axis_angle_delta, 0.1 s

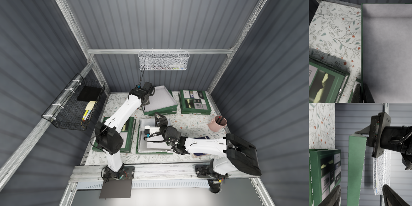R 290 51 241, 91 41 -3, 2 2 100, 61. L 423 173 228, 53 25 -81, 32 -94 -8, 2. Camera -46 68 798, 63 0 -78, -1 -100 -1

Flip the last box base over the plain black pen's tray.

right position: 0.1 0.1 0.6; rotation: 0.71 -0.65 0.28 1.5; gripper: 6.2
left position: 1.2 -1.0 2.2; rotation: -0.48 -0.86 -0.18 6.2; gripper: 0.0
